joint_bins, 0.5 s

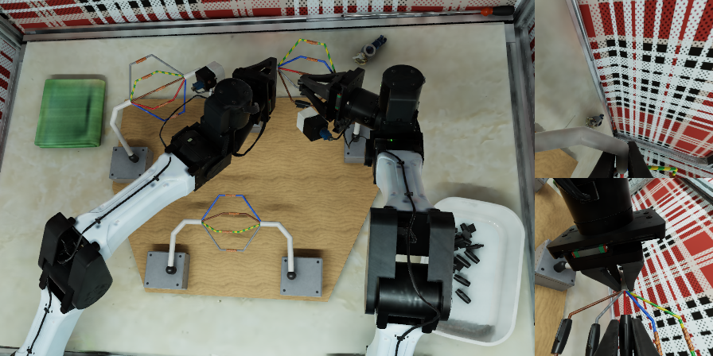R joints -5 118 69 30 -63 -75, 507 -201 171, 52 84 -14, 50 -17 85, 10. L joints -43 145 123 1 -18 -99, 555 -134 154, 86 -37 -35, 33 -11 94, 10. Camera 123 -238 942, 26 14 -95, 0 -99 -14

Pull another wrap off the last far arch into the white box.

116 84 90 95 138 114 0 128 128 128 128 128 128 0
